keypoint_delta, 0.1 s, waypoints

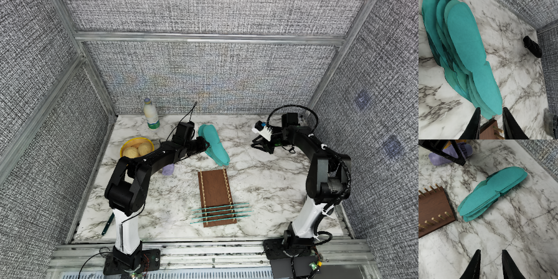R 231 754 564, -72 63 29, 38 1 93, 25. L 2 785 571, 60 61 51, 75 -65 -10, 25. Camera 896, 2 79 61, 100 -3 0

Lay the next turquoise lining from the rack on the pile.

R500500499498500496501499505 L522493433510526442511508476
